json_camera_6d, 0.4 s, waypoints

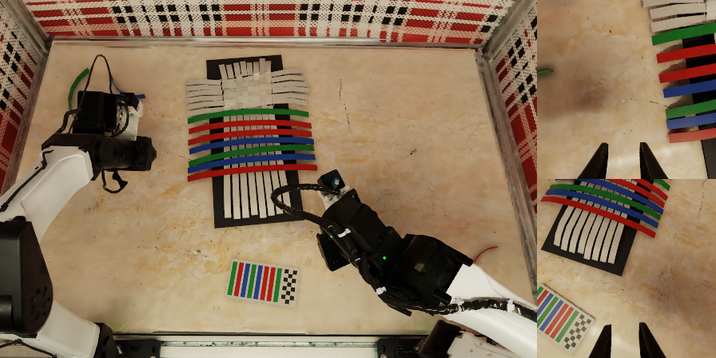R 110 81 732, -25 -18 95, 91 -39 17, 26. L -260 -53 876, 18 -4 98, 98 4 -18, 26. Camera 859, 1 -40 -92
{"right": {"position": [0.110, 0.081, 0.732], "rotation": [-0.337, -0.904, -0.264, 0.907, -0.387, 0.167], "gripper": 0.026}, "left": {"position": [-0.260, -0.053, 0.876], "rotation": [0.032, -0.998, -0.048, 0.983, 0.040, -0.180], "gripper": 0.026}}

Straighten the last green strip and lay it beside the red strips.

{"right": {"position": [0.111, 0.077, 0.727], "rotation": [-0.306, -0.906, -0.293, 0.919, -0.361, 0.157], "gripper": 0.031}, "left": {"position": [-0.286, -0.060, 0.884], "rotation": [-0.347, -0.933, 0.093, 0.936, -0.351, -0.028], "gripper": 0.026}}
